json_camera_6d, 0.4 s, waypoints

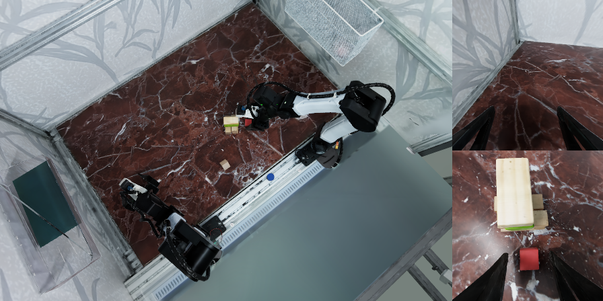R 96 -124 1106, -56 20 81, 2 -97 26, 60. L -357 135 994, -74 -42 53, 59 -78 21, 92. Camera 1064, 0 -26 -96
{"right": {"position": [0.096, -0.124, 1.106], "rotation": [-0.829, -0.162, -0.535, 0.023, -0.966, 0.256], "gripper": 0.060}, "left": {"position": [-0.357, 0.135, 0.994], "rotation": [-0.318, -0.470, -0.823, 0.592, -0.777, 0.214], "gripper": 0.092}}

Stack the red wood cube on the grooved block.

{"right": {"position": [0.097, -0.121, 1.116], "rotation": [-0.841, -0.163, -0.516, 0.024, -0.964, 0.266], "gripper": 0.061}, "left": {"position": [-0.356, 0.135, 0.994], "rotation": [-0.319, -0.472, -0.822, 0.590, -0.778, 0.218], "gripper": 0.092}}
